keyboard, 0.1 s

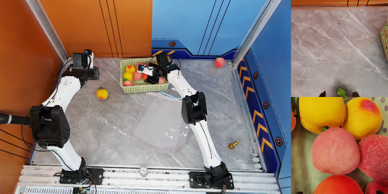R -2 877 678, -60 71 38, 17 -35 92, 74. L -289 760 612, 3 72 69, 100 0 -4, 27. Camera 933, -1 86 51, 100 1 0

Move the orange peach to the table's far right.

R> f2 w1
